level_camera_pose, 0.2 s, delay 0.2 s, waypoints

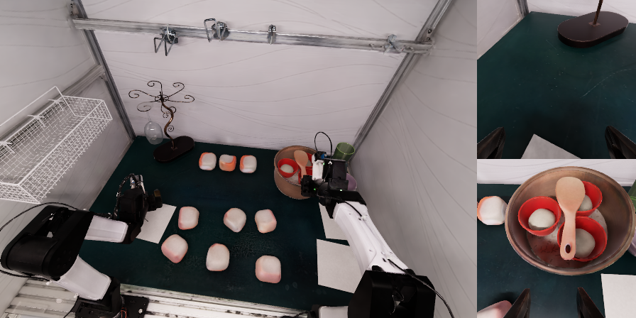R 275 611 477, -3 66 75, 100 7 -2, 42. L -353 741 503, -19 43 88, 98 1 21, 94. Camera 804, 3 72 69, 100 -4 0
R569653369497566575600507498042 L412685376481543588598501521094

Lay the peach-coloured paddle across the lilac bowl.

R572655380501583556600502495042
